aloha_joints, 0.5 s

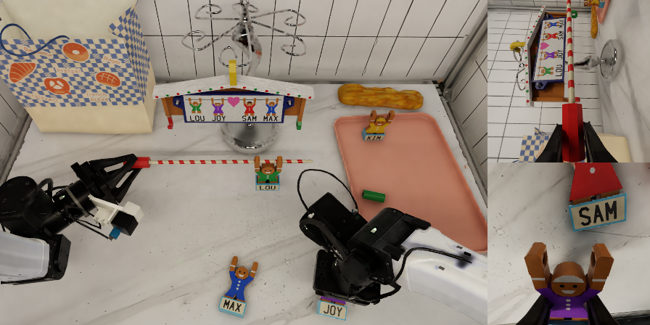R joints 39 79 47 -56 1 53, 172 -166 58, 4 1 -100, -23 -97 -2, 36. L joints 6 102 25 77 54 87, 374 206 154, 67 -74 0, -4 -4 -100, 20. Camera 4 5 714, 56 -1 -83, -1 -100 1
[0.112, 1.788, 0.435, 1.344, 0.939, 1.517, 0.21, 0.685, 1.387, 0.827, -0.971, 0.016, 0.916, 0.39]

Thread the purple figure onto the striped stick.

[0.112, 1.788, 0.435, 1.344, 0.939, 1.517, 0.00, 0.672, 1.245, 0.732, -0.631, 0.376, 0.725, 0.00]
